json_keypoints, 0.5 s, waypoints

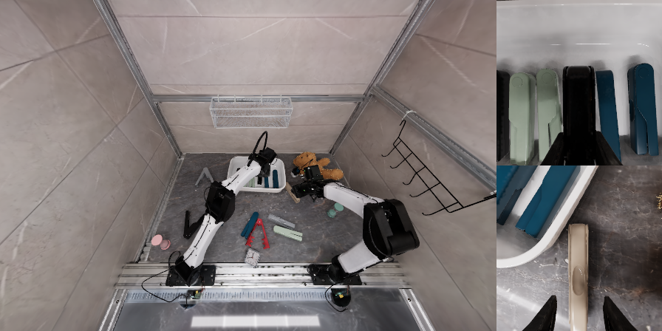R 384 -210 74, 46 19 -87, 39 -92 0, 45. L 488 -9 99, 47 -3 -88, -9 -100 -2, 26. Camera -47 65 801, 64 0 -76, -1 -100 0
{"right": {"points": [329.5, -233.2, 178.4, 371.6, -180.3, 74.0, 397.0, -239.7, 74.2]}, "left": {"points": [432.0, -5.6, 205.1, 486.0, -31.7, 98.7, 490.1, 13.7, 99.4]}}

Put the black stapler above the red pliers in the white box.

{"right": {"points": [356.8, -220.7, 126.8, 398.5, -170.9, 21.5, 421.6, -226.7, 21.6]}, "left": {"points": [452.0, -5.4, 136.6, 508.3, -21.2, 31.3, 510.5, -1.4, 31.4]}}
